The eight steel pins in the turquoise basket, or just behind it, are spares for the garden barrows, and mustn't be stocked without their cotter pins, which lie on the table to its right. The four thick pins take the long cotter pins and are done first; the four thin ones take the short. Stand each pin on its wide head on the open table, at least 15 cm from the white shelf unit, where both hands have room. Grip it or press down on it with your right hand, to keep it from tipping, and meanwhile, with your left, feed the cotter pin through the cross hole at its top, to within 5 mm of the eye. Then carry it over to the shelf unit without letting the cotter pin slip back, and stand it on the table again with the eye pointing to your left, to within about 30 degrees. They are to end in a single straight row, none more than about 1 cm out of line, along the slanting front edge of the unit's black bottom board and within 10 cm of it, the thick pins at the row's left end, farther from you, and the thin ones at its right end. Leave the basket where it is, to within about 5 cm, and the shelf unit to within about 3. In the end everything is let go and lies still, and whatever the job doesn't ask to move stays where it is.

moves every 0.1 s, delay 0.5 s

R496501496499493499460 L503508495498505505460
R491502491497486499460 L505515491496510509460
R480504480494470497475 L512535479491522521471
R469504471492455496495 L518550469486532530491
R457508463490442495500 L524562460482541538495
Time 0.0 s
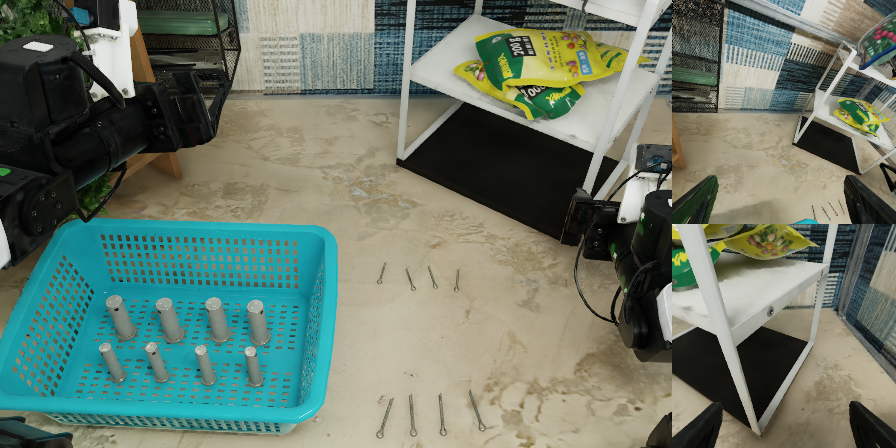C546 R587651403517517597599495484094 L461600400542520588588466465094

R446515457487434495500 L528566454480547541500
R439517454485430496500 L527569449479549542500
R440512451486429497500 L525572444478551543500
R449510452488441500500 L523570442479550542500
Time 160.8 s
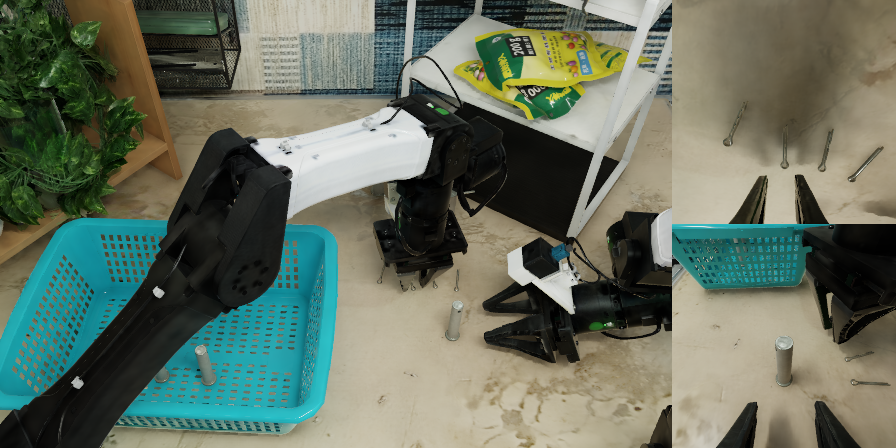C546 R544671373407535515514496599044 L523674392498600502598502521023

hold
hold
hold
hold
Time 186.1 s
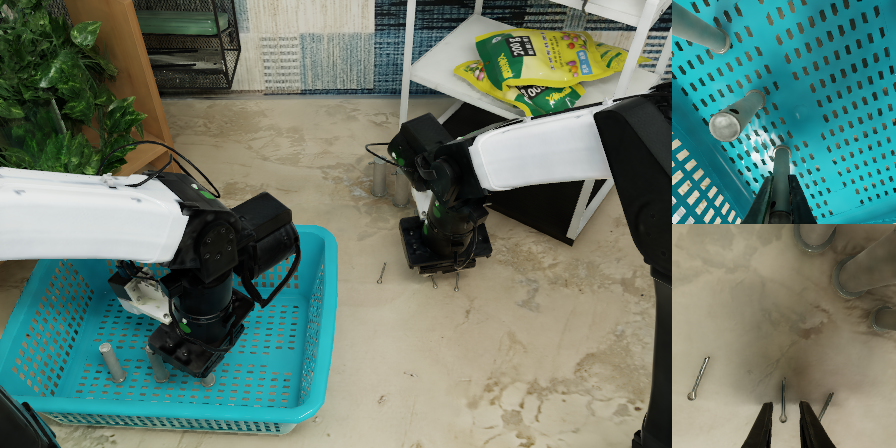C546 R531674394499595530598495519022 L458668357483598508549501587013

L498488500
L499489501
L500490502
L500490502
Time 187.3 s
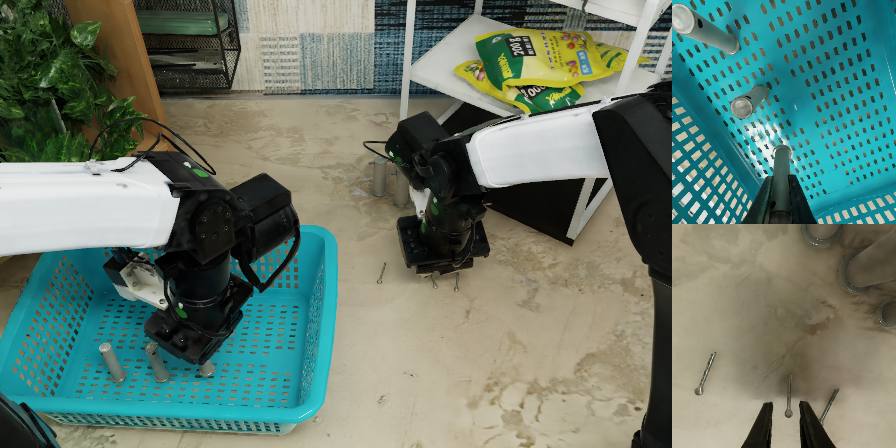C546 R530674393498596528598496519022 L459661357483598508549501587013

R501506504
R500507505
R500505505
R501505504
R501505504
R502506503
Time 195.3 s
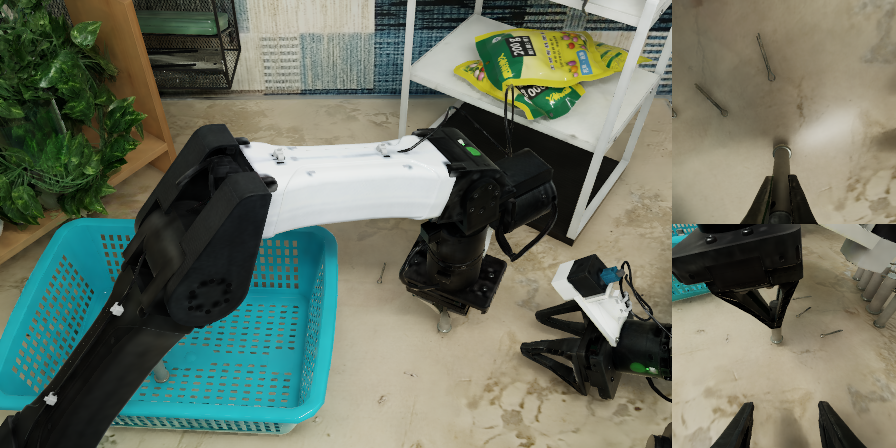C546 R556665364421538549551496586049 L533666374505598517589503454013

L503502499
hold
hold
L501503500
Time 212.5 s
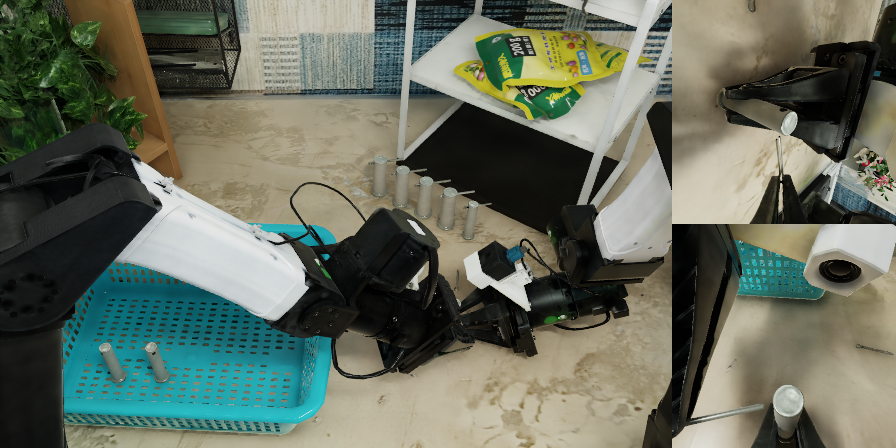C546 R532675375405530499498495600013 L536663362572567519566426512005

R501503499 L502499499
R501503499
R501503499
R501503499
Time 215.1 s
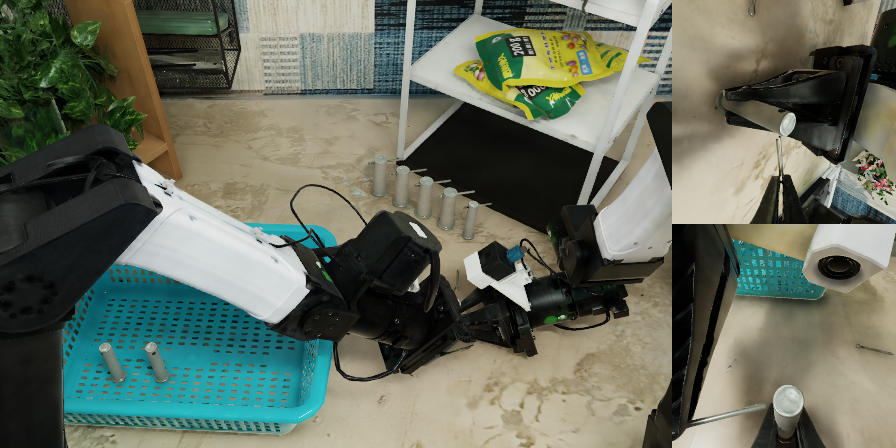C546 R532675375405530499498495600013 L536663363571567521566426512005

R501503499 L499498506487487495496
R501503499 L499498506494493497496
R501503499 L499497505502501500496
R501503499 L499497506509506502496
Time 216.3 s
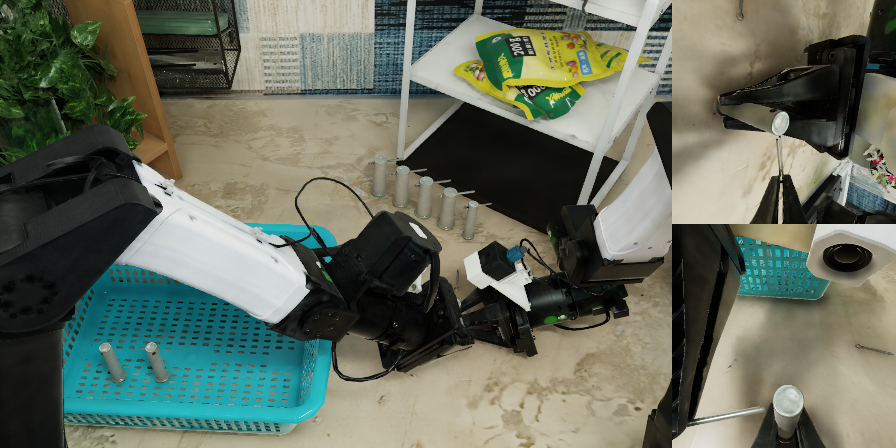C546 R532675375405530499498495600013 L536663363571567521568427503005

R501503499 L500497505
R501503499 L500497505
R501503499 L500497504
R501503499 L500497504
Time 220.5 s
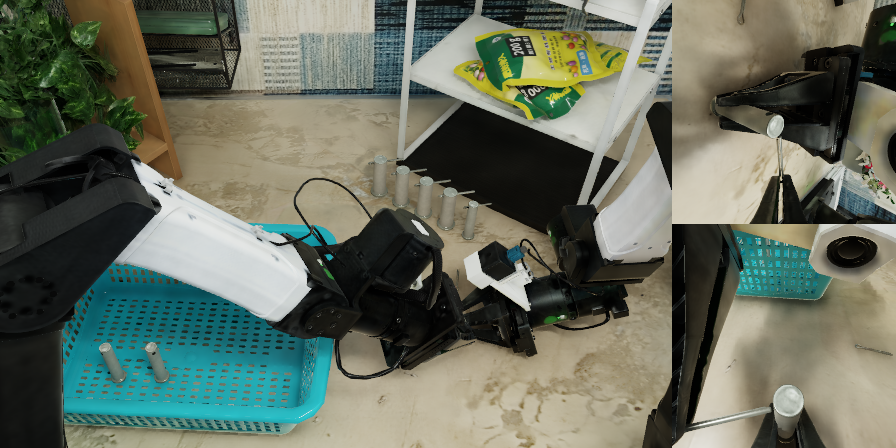C546 R532675375405530499498495600013 L537661363572566523566425507005

R501502499 L494511499498499504496
R501502499 L495509500498499504496
R501502499 L496507501499499503496
R501502499 L498505501
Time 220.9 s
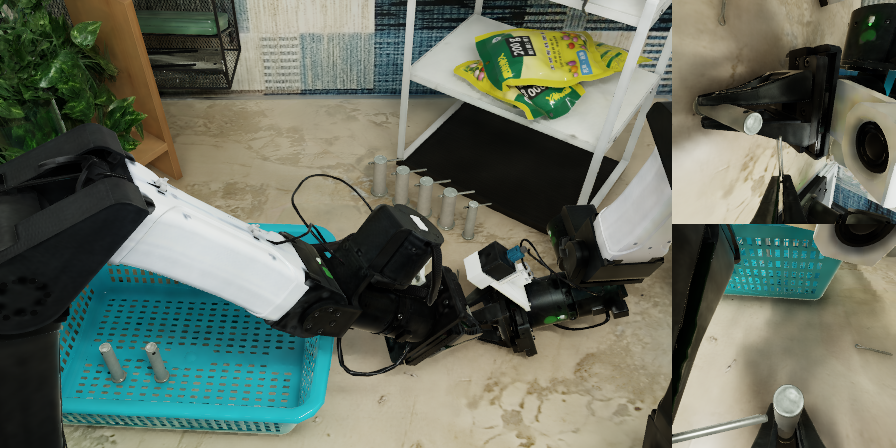C546 R532675375405530499498495600013 L538659363574564523564424506005

R501502499 L500503502
R501502499 L500502502
R501502499 L500502502
R501502499 L501504502
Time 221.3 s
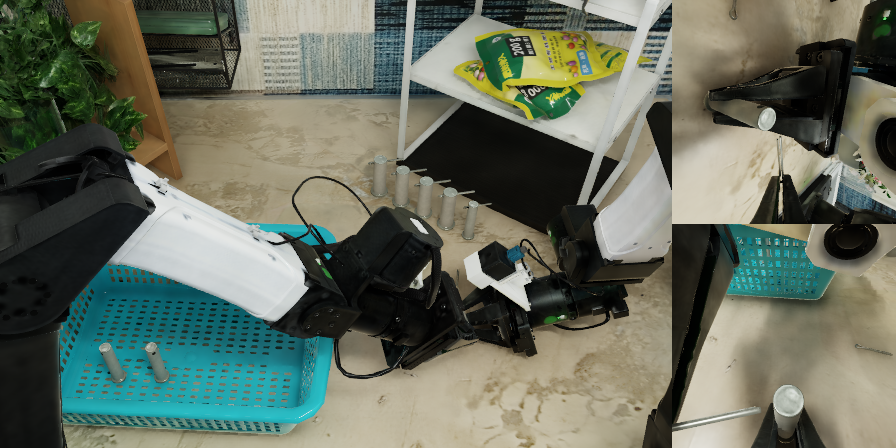C546 R532675375405530499498495600013 L536661362572566521567426507005

R501502499 L501505502
R501502499 L502504502
R501502499 L502500502
R501502499 L502497502
R501502499 L503496502
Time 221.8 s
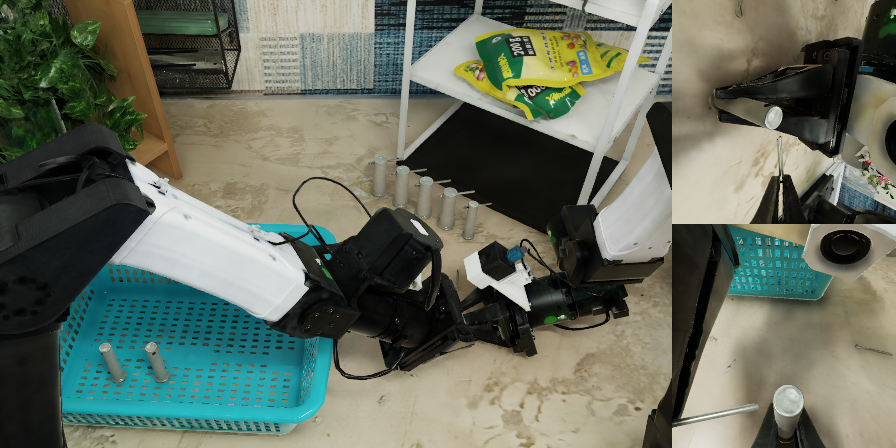C546 R532675375405530499498495600013 L536662362571567521567426507005

R501502499 L503497502
R501502499 L503496502
R501502499 L503497502
R501502499 L502497502
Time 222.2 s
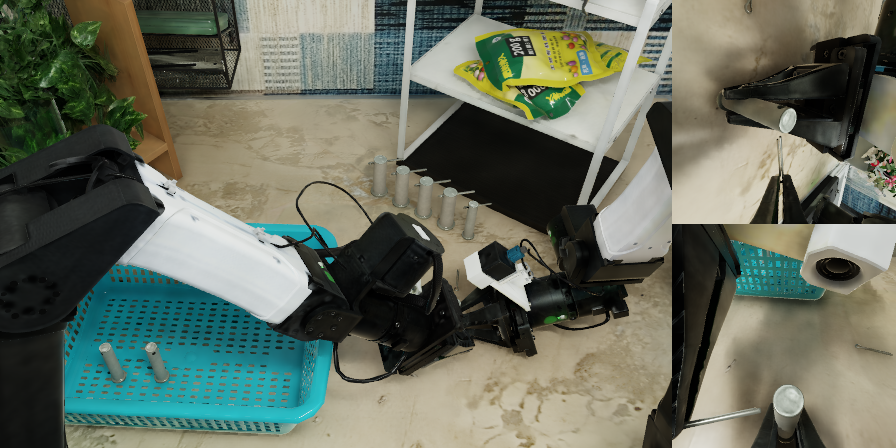C546 R532675375405530499498495600013 L536664362570568521568427507005

R501502499 L502497502
R501502499 L501498501
R501501499
R501502499
R501502499
R501502499
R501502499 L499499501
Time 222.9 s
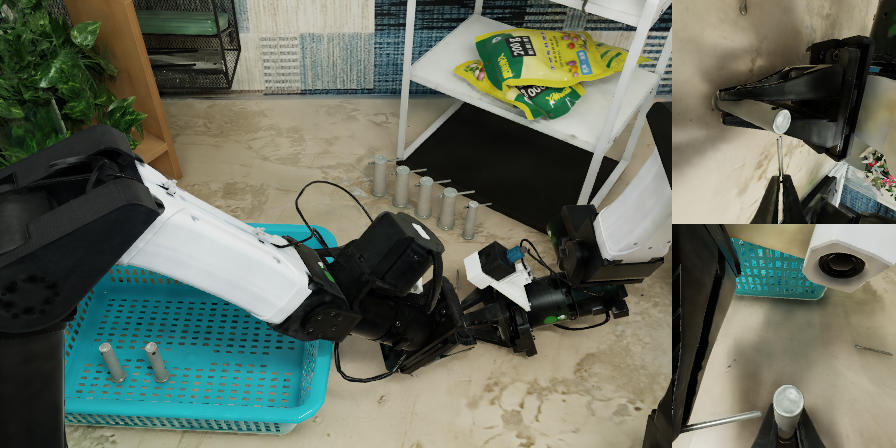C546 R532675375405530499498495600013 L537663362571567521567426507005

R501502499 L498499501
R501502499 L499499501
R501502499
R501502499
R501502499
R501502499
R501502499
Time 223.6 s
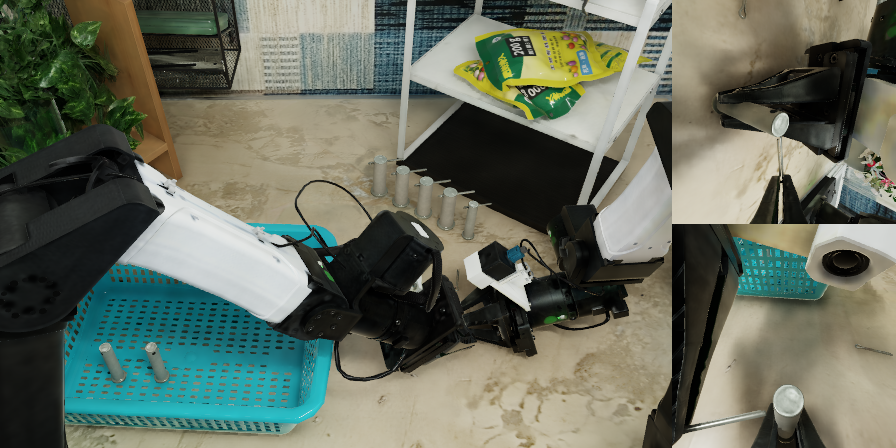C546 R532675375405530499498495600013 L536663363571567522567426507005

R501502499
R501502499
R501502499
R501502499 L499498499
R501501499 L498498499
R501502499 L498498499
R501502499 L498498499
R501502499 L498498499
R501502499 L498498499
R501502499 L498497499
R501502499 L499497499
R501502499 L499497500
R501502499 L499498500
R501502499
R501502499
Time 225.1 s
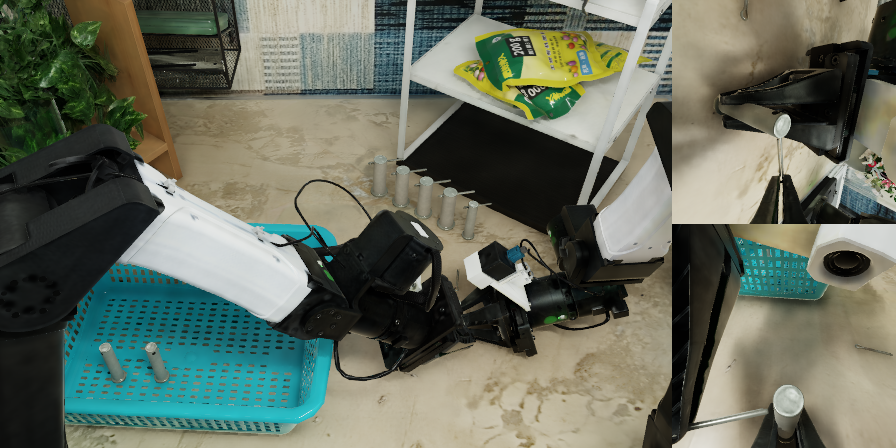C546 R532675375405530499497495600013 L536663363571567521568427507005

R501502499
R501502499
R501502499
R501502499
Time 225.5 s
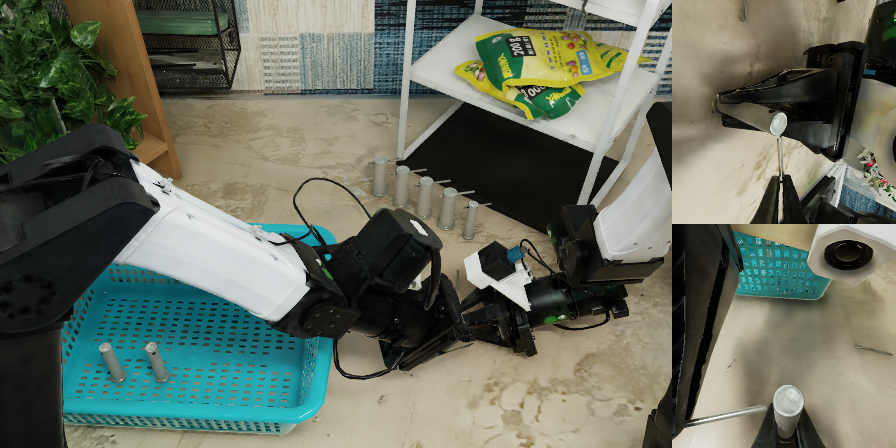C546 R532675375405530499497495600013 L536662363571567522567426507005

R501502499 L500500502496496498496
R501502499 L499499503492492497496
R501502499 L499499504496496498496
R501502499 L499499504503502500496
R501502499 L499499503508507502496
R501502499 L500499503512510504496
R501502499 L500498503506504501496
R501502499 L500498503498497499496
R501502499 L500498503491491496496
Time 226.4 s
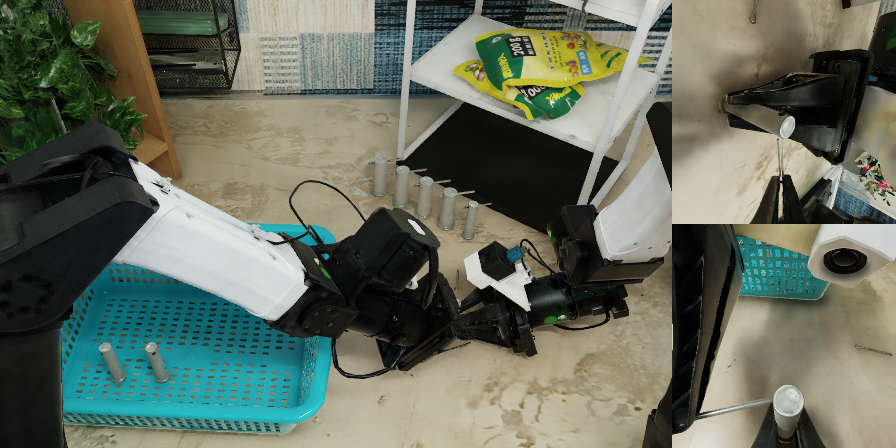C546 R532675375405530499497495600013 L535663363571567522567426511005

R501502499 L500498503487487495496
R501502499 L500498504494493497496
R501502499 L500498504502500500496
R501502499 L500499505509506502496
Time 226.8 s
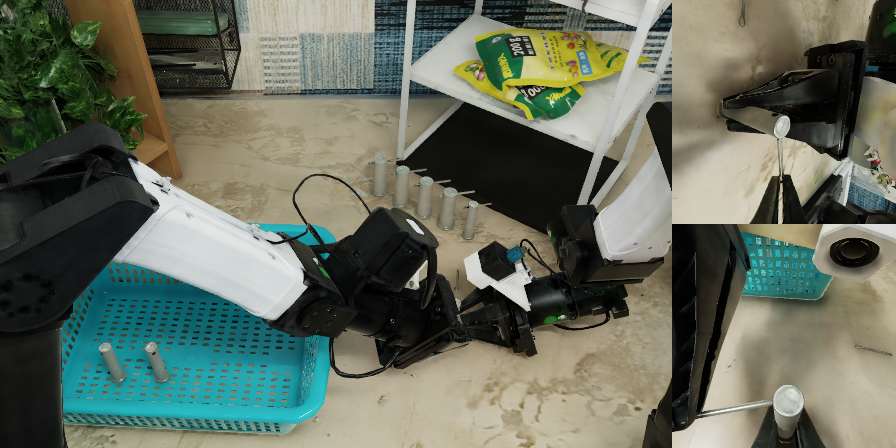C546 R532675375405530499497495600013 L535663363571567521569427502005

R501502499 L500499505513509504496
R501502499 L499499505506503501496
R501502499 L499499506498496499496
R501502499 L500498506496494498496
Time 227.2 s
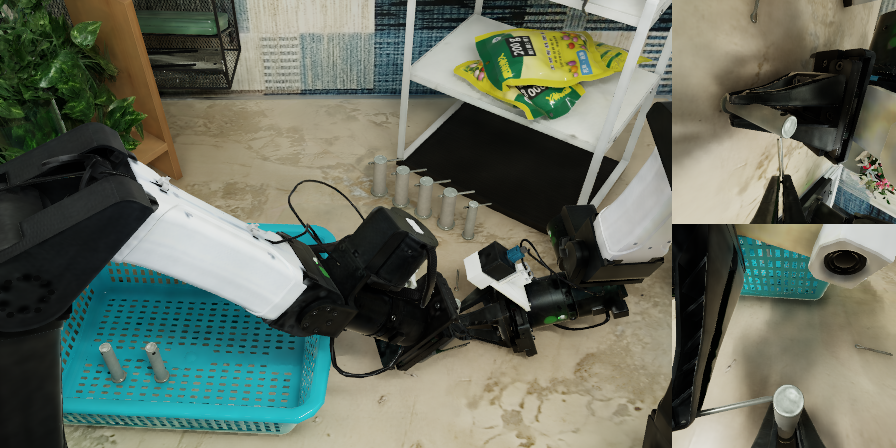C546 R532675375405530499497495600013 L535663363571567521567426511005

R501502499 L500498506497495498496
R501502499 L500498506499496498496
R501502499 L500498506499497499496
R501502499 L500498506499497499496
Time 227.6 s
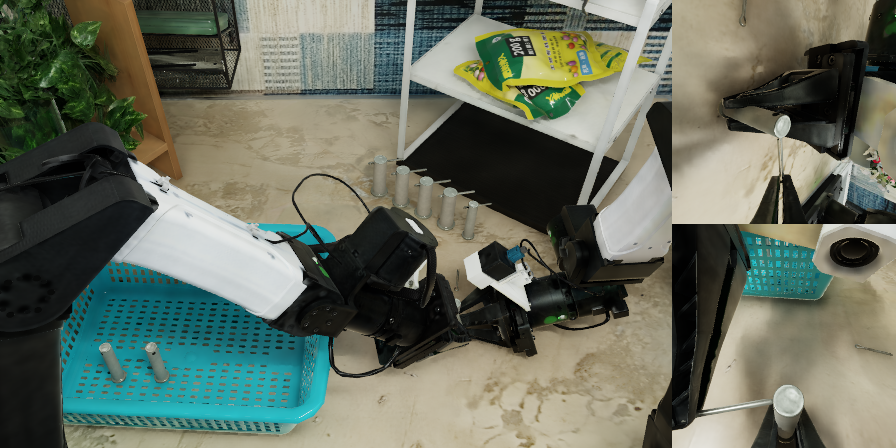C546 R532675375405530499497495600013 L535663363571567521569427503005

R501502499 L500498506499497499496
R501502499 L500498506500497499496
R501502499 L500498505
R501502499 L500498505
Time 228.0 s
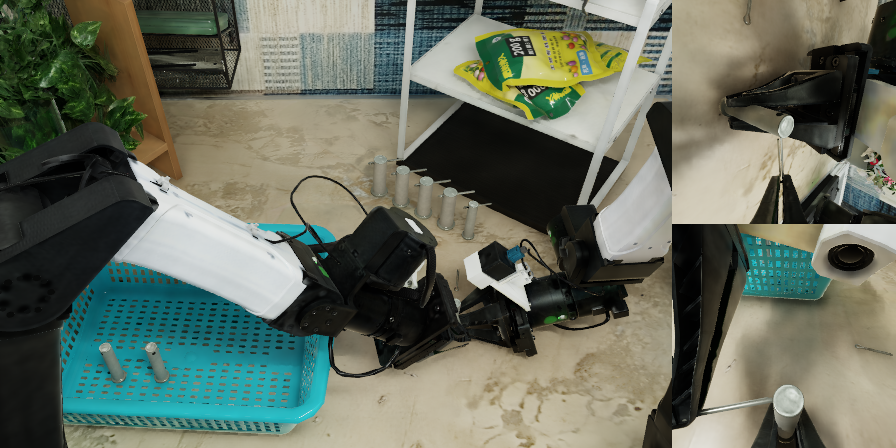C546 R532675375405530499497495600013 L535663363571567521568427506005

R501502499 L500498505
R501502499 L500498505
R501502499 L500498505
R501502499 L500498505
R501502499 L500498505
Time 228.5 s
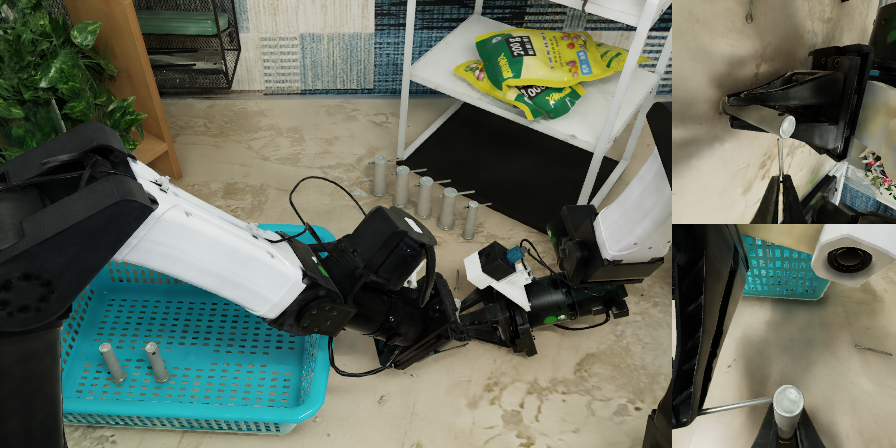C546 R532675375405530499497495600013 L535663363571567520568427507005

R501502499 L500498505
R501502499 L500498505
R501502499 L500498505
R501502499 L500498504
R501502499 L502498502
R501502499 L504498499501500500496
R501502499 L505497497
R501502499 L506497497
R501502499 L505497497
R501502499 L505497497
R501502499 L505497497
R501502499 L505497497
R501502499 L505497497
R501502499 L505498497
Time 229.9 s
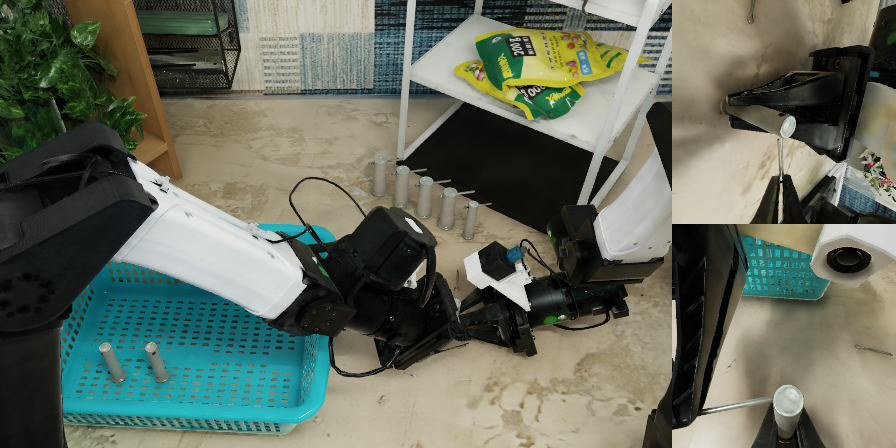C546 R532675375405530499497495600013 L535663363571567521567427508005

R501502499 L504498497
R501502499 L504498497
R501502499 L504498497
R501502499 L503499497
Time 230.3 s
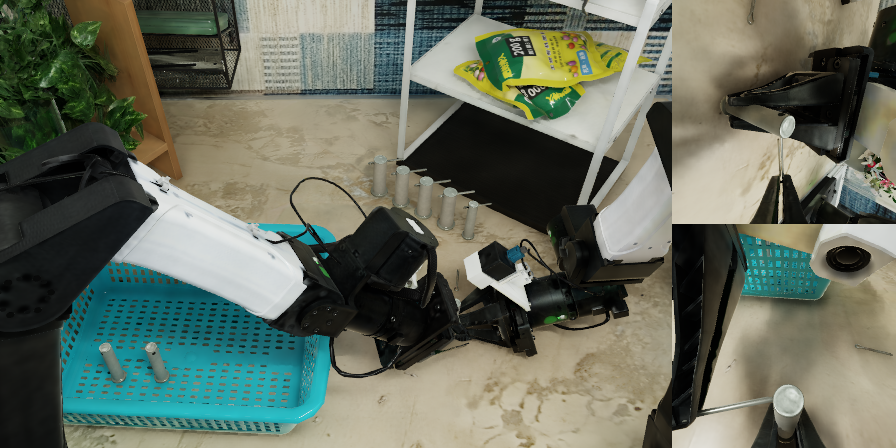C546 R532675375405530499497495600013 L535663363571567522568427508005

R501502499 L503499497
R501502499 L501501497
R501502499 L500502497
R501502499 L500503497
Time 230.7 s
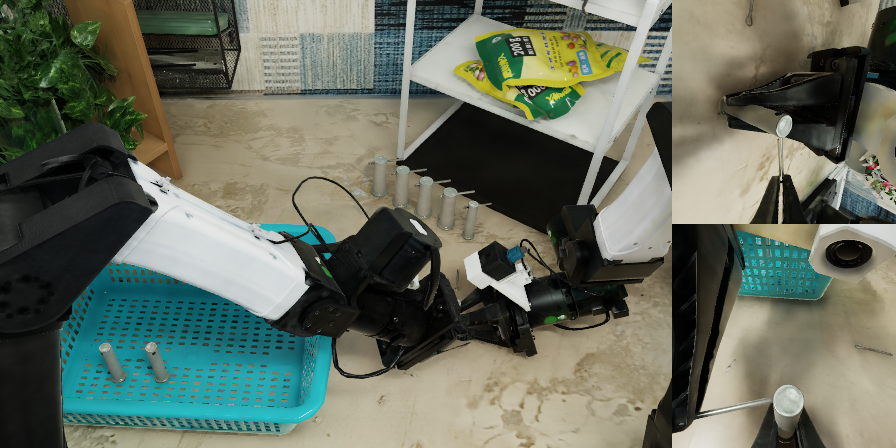C546 R532675375405530499498495600013 L536663363570568523568427508005

R501502499 L499505494498503501496
R501502499 L498507492497503501496
R501502499 L498508492497503502496
R501502499 L497507493498503502496
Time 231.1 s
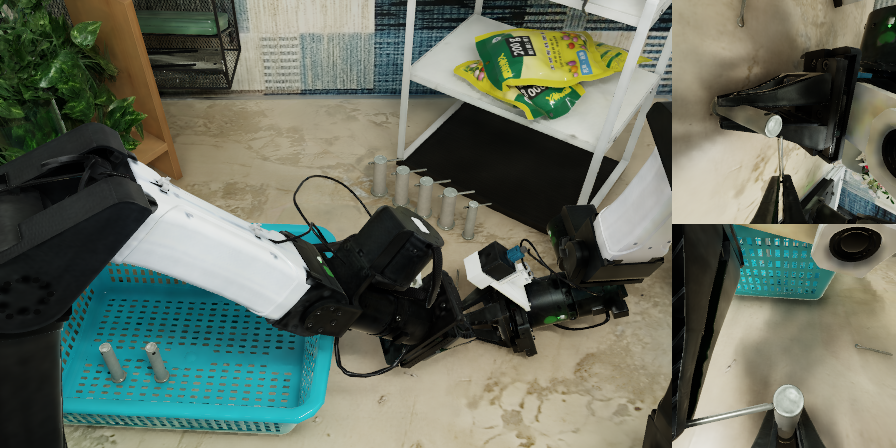C546 R532675375405530499498495600013 L536661364571566524567426507005

R501502499 L497507493498503502496
R501502499 L497507494498502502496
R501502499 L496507495
R501502499 L496507497
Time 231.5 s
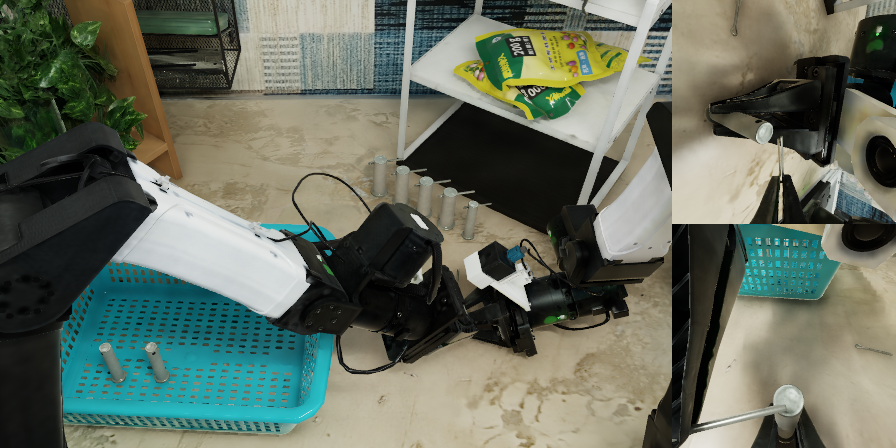C546 R532675375405530499498495600013 L537660365572565525566425507005

R501502499 L496507498
R501502499 L497506498
R501502499 L498504499
R501502499 L499502500
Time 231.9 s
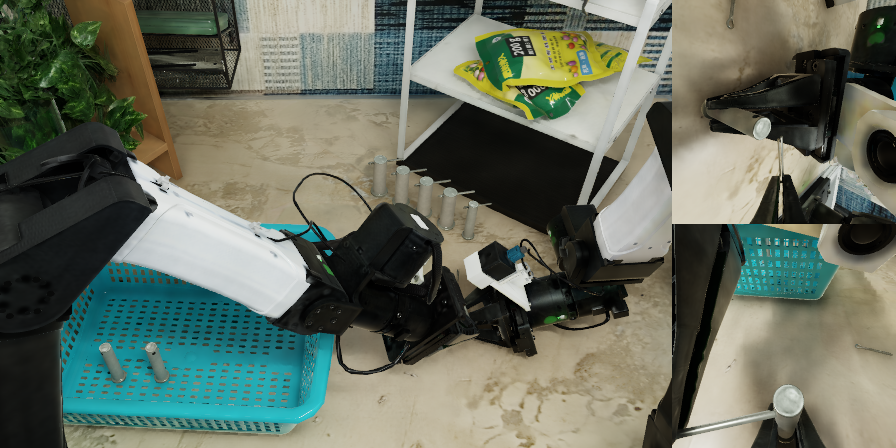C546 R532675375405530499498495600013 L537660364572565523566425506005

R501502499
R501502499
R501502499
R501502499 L500502500
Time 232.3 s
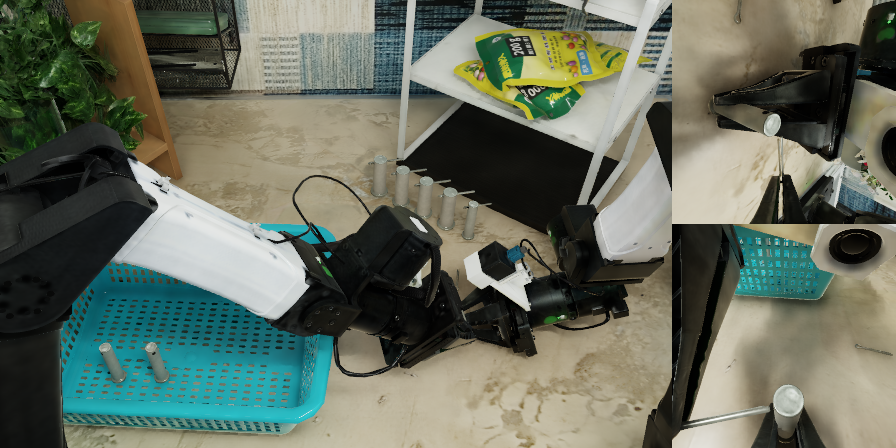C546 R532675375405530499498495600013 L536662363572566522567426507005

R501502499 L500503500
R501502499 L500503501
R501502499 L500503501
R501502499
R501502499
R501502499
R501502499
R501502499
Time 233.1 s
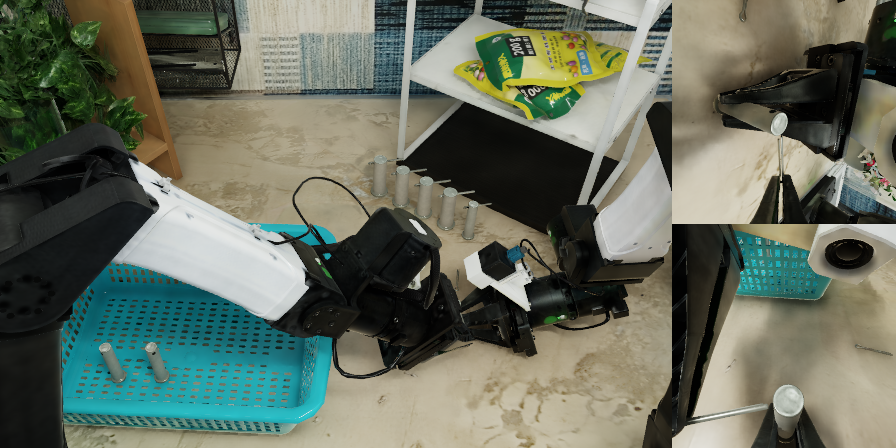C546 R532675375405530499498495600013 L536663363571567521567426507005

R501502499 L501499501
R501502499 L501498501
R501502499 L501498501
R501502499
R501502499
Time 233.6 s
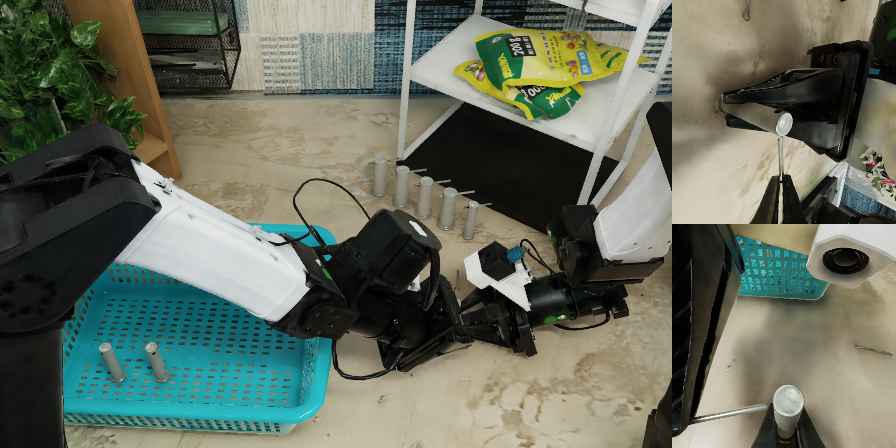C546 R532675375405530499498495600013 L536663363571567521568427507005

R501502499
R501502499 L501498501497496499496
R501502499 L502496501494492498496
R501502499 L502496501494493498496
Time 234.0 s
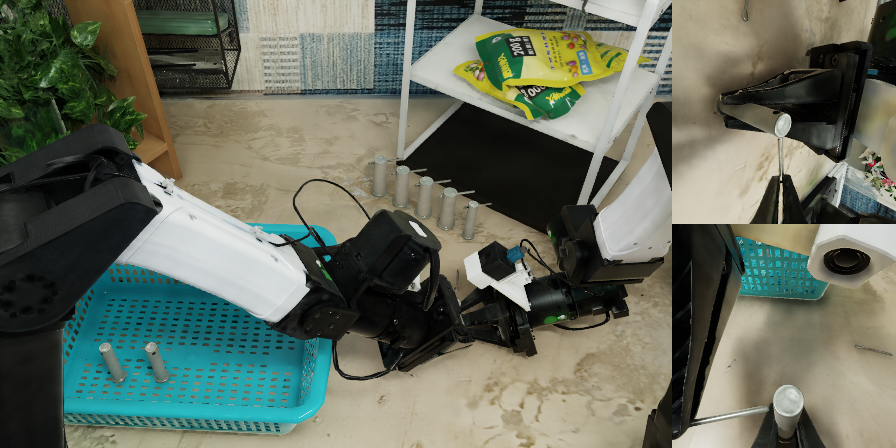C546 R532675375405530499498495600013 L536663363571567522567426507005

R501502499 L502497501495494498496
R501502499 L502496501497496499496
R501502499 L502496501498497499496
R501502499 L502496501
R501502499 L502496501
R501502499 L502496500
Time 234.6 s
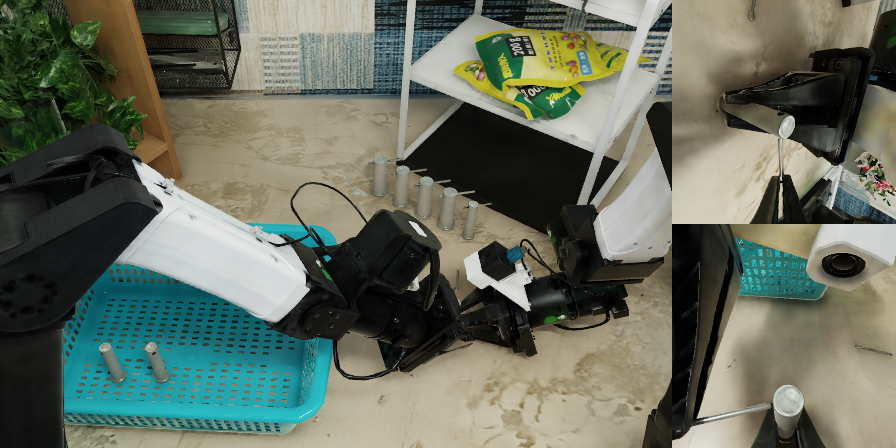C546 R532675375405530499497495600013 L536663363571567522566426512005

R501502499 L502496500
R501502499 L502496500
R501502499 L502496500
R501502499 L502497500
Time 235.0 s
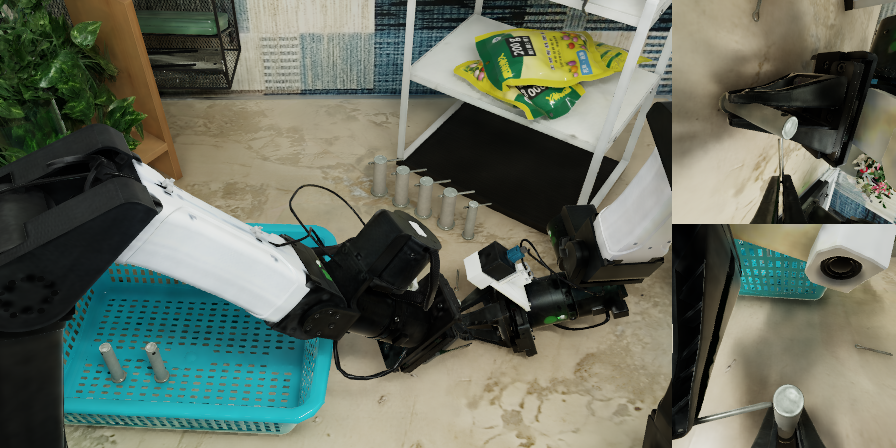C546 R532675375405530499497495600013 L536663363571567522565426515005

R501502499 L501498500
R501502499
R501502499
R501502499
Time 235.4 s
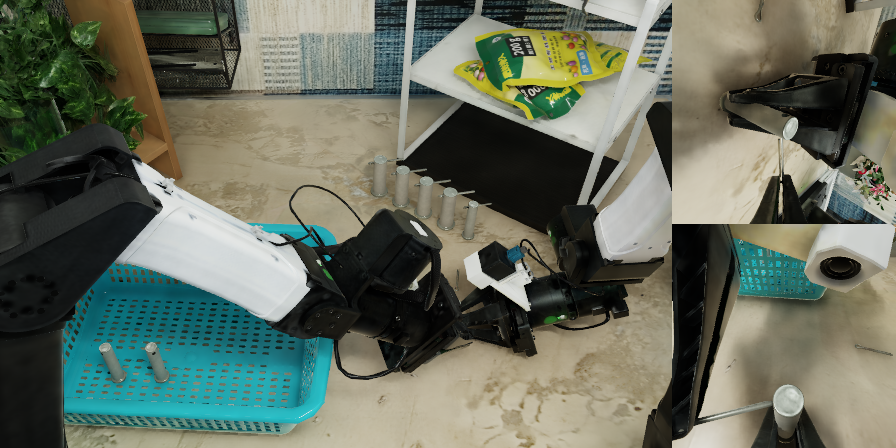C546 R532675375405530499497495600013 L536663363571567523565426516005

R501502499 L500499499496497499496
R501502499 L500499500492494497496
R501502499 L500499500497498499496
R501502499 L499499501503503501496
R501502499 L499500501509508503496
R501502499 L499500502513511504496
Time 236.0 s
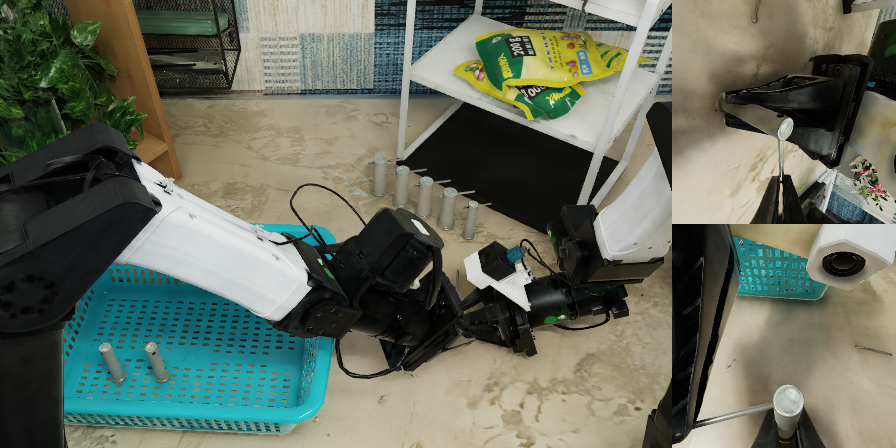C546 R532675375405530499497495600013 L536662364571567523565426517005

R501502499 L499500502506505502496
R501502499 L499499503499498499496
R501502499 L499498503492492496496
R501502499 L499498504488488495496
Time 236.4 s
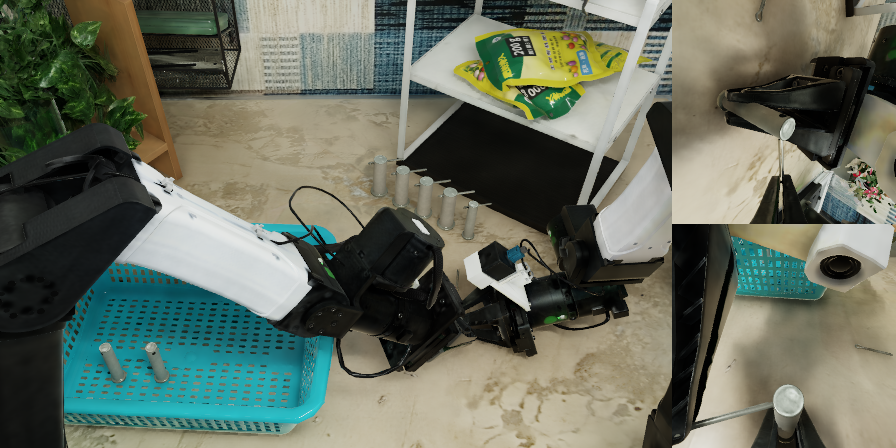C546 R532675375405530499497495600013 L536662364571567523564426519005

R501502499 L499499504495495497496
R501502499 L498499504503502500496
R501502499 L498500504509507503496
R501502499 L497500504513511504496
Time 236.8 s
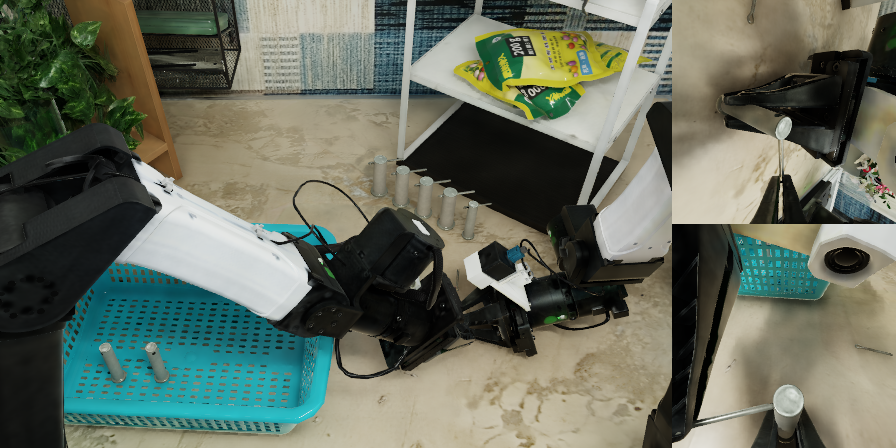C546 R532675375405530499497495600013 L536663364570567523566426515005

R501502499 L497500504506505502496
R501502499 L498499505499498499496
R501502499 L499498505497496498496
R501502499 L499498505498496498496
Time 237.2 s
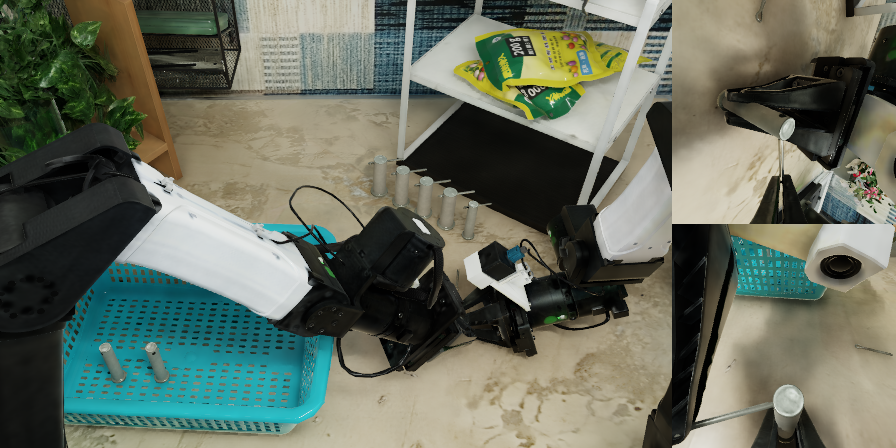C546 R532675375405530499497495600013 L536662364571567523564426519005

R501502499 L499498505499498498496
R501502499 L499498505
R501502499 L499498505
R501502499 L499498504
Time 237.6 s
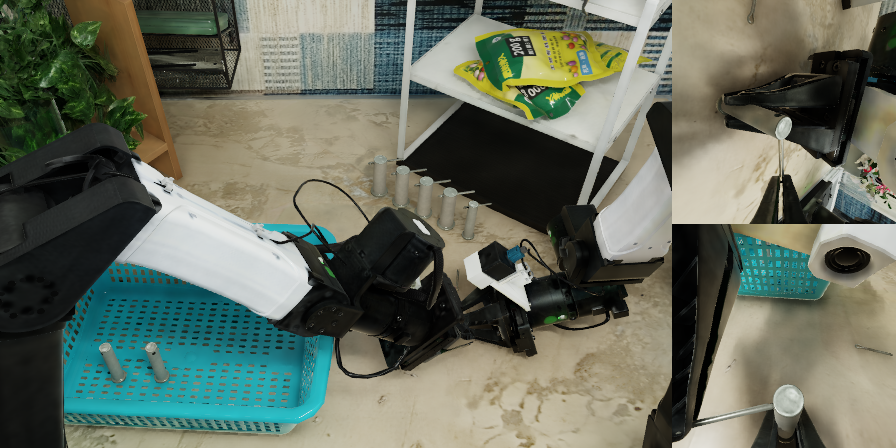C546 R532675375405530499497495600013 L536663363570568523567427514005

R501502499 L499498503
R501502499 L499499503
R501502499
R501502499
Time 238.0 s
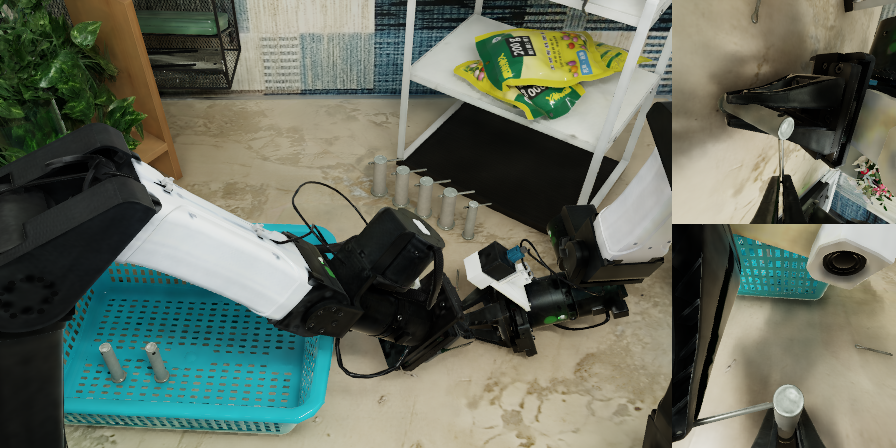C546 R532675375405530499497495600013 L536663364570568523566427515005

R501502499
R501502499 L499499503
R501502499 L498499504500501499496
R501502499 L497499509
R501502499 L496499512
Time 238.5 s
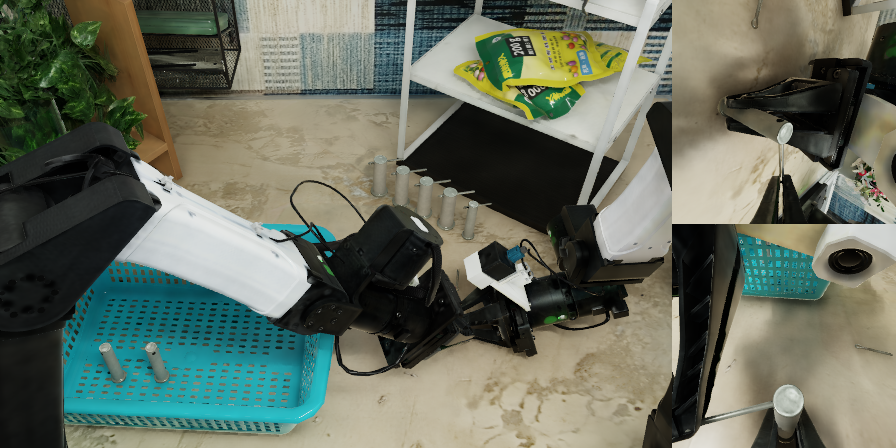C546 R532675375405530499497495600013 L536662364570567523566426516005

R501502499 L496500515
R501502499 L496500515
R501502499 L496500517503499502496
R501502499 L496500518503498502496
R501502499 L496500520503497502496
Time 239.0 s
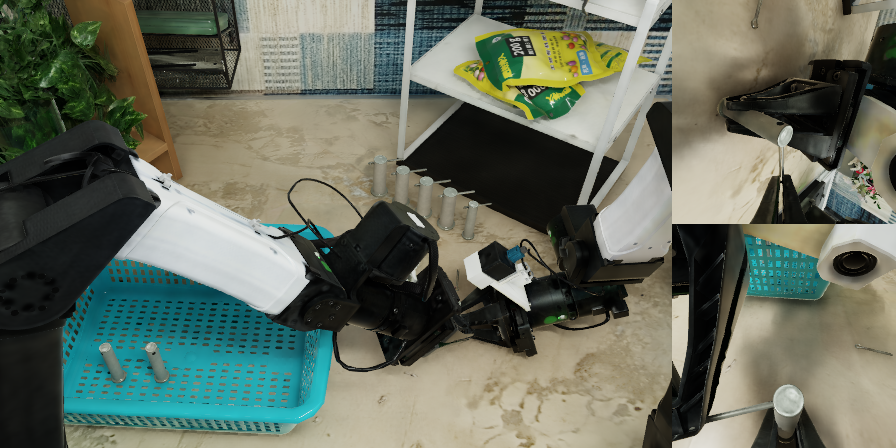C546 R532675375405530499497495600013 L536662365572567520565425516005

R501502499 L495500520503497502496
R501502499 L496500519503498502496
R501502499 L497500516503498502496
R501502499 L498500514502498502496
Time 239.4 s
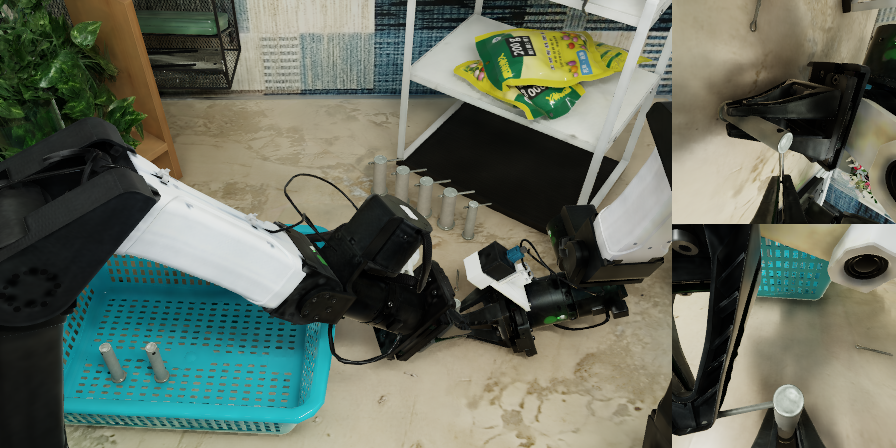C546 R532675375405530499497495600013 L535662366573566518564425516005

R501502499 L498500511502498502496
R501502499 L499500510502498502496
R501502499 L499500510502498502496
R501502499 L499500509502498502496
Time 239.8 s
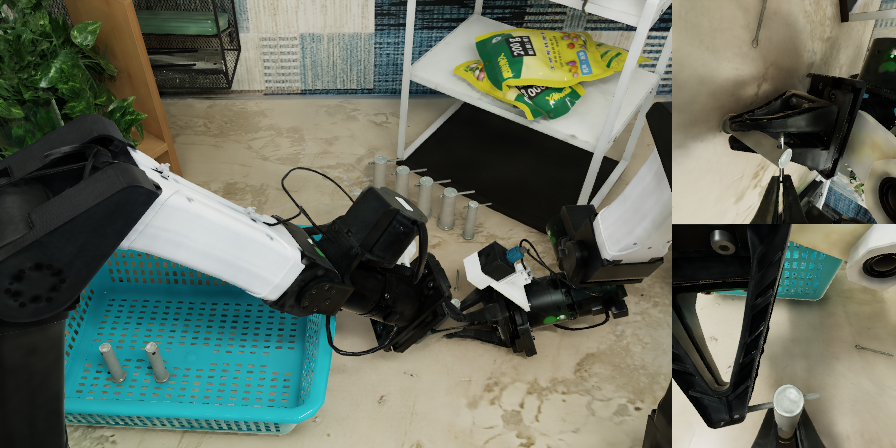C546 R532675375405530499497495600013 L534662369573566519564425516005

R501502499 L499500508502498502496
R501502499 L500500505
R501502499 L500500505
R501502499 L500500504
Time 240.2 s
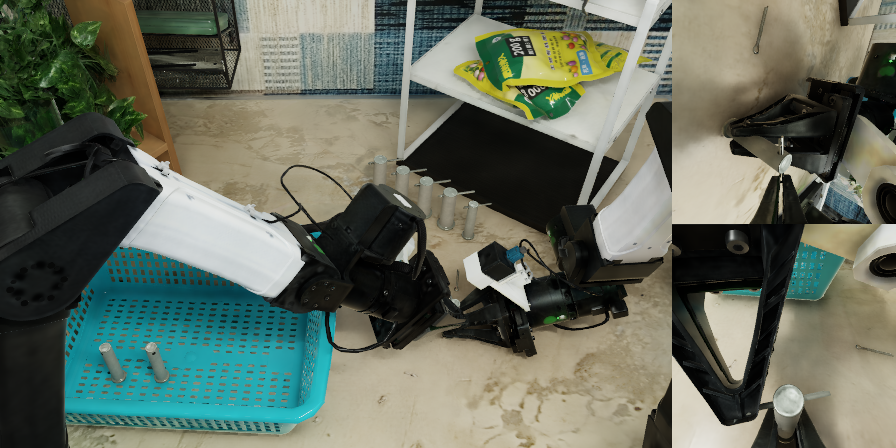C546 R532675375405530499497495600013 L534662370572566519564425516005

R501502499 L500500504
R501502499 L500500504
R501499499 L501500503502499500524
R501497499 L501500502502499500524
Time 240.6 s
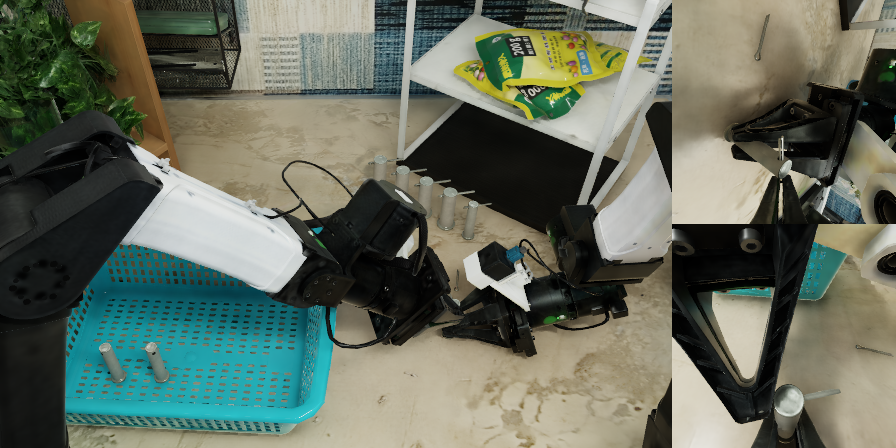C546 R532675375405530499497495600013 L534662371571567520565426516005

R501495499 L502500499501499500518
R501494499 L502502490
R501494499 L503502488498503499500
R501494499 L503502484496504499500
R501494499 L501501482495505499500
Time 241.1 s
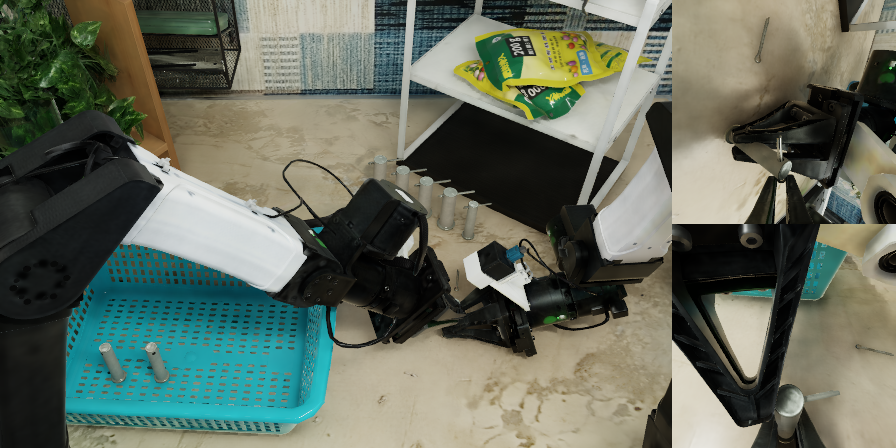C546 R532675375405530499498495600013 L534662373571567523565426515027

R500494499 L499499480495505499500
R500494500 L495494473495505499500
R500493500 L492489467495506499500
R500487500 L481478460494507502512
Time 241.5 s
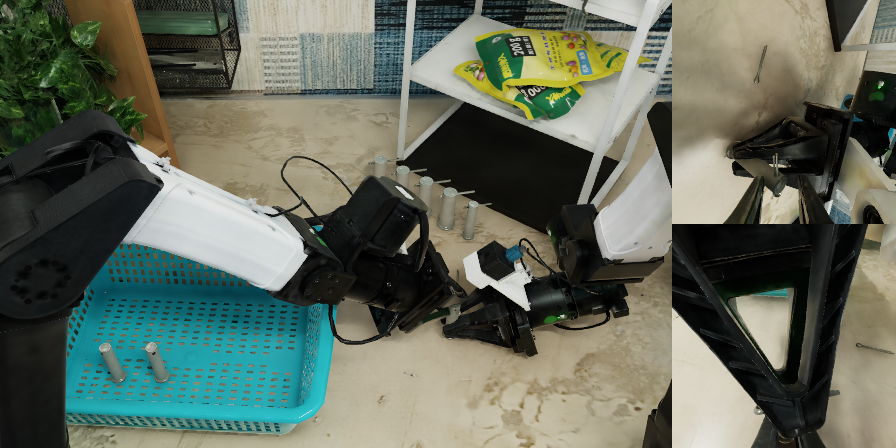C546 R532675374405531499498496600013 L533661375569567528565426515028

R500480501 L473471456493508506512
R500472506501505502490 L458464458492510513507
R500464511502509505490 L447464460492511519500
R502463522504519507490 L438467464491512524500
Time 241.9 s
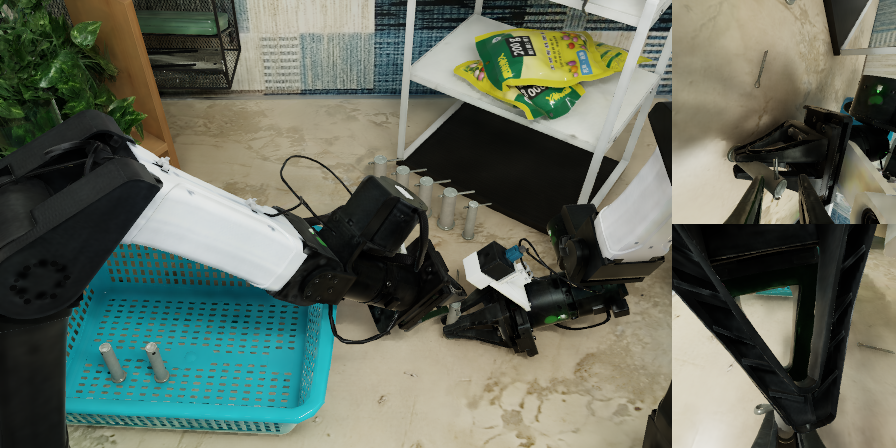C546 R532675374405532499498496600013 L532660375569566530565426515028

R504467533505528508490 L433469466491512527500
R508471543505535509490 L425490465490512529500
R509469552508538509490 L420509460488512530500
R509463559511540509490 L414531458487512531500
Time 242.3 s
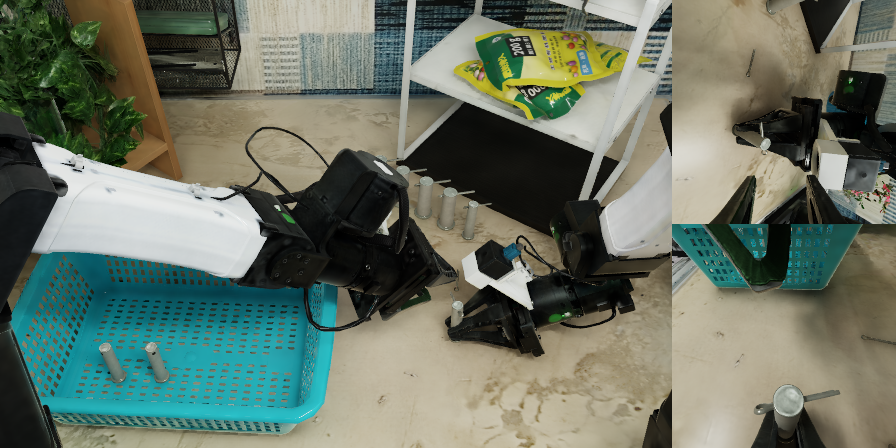C546 R534672372408539501501499600013 L524645370566569530569428512040

R509459560514541508490 L413539458487512529500
R510456560515541508490 L414544458488512528500
R509454557516540507490 L415546458488513527500
R511454556516540507490 L419543460489513525500
